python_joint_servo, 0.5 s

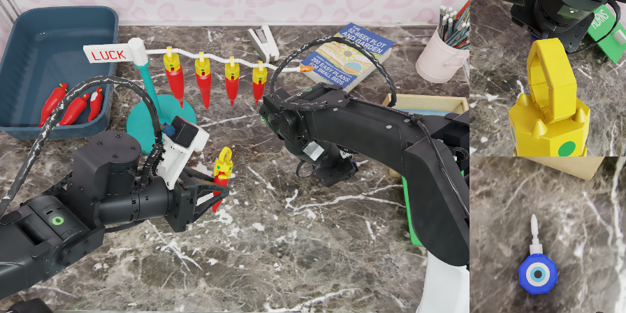R joints 32 116 80 -66 36 109, 326 -210 49, 16 -57 -80, -95 -31 3, 46. L joints -39 63 35 -2 26 -17, 219 32 177, 32 -83 -46, -70 -53 48, 21. Camera -2 3 716, 46 1 -89, 1 -100 0
right.servo_j([0.559, 2.033, 1.396, -1.150, 0.625, 1.898])
right.gripper.move(0.046)
left.servo_j([-0.684, 1.099, 0.607, -0.036, 0.453, -0.292])
left.gripper.move(0.021)

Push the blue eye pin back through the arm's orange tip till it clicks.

right.servo_j([0.504, 1.990, 1.241, -0.883, 0.666, 1.725])
left.gripper.move(0.000)
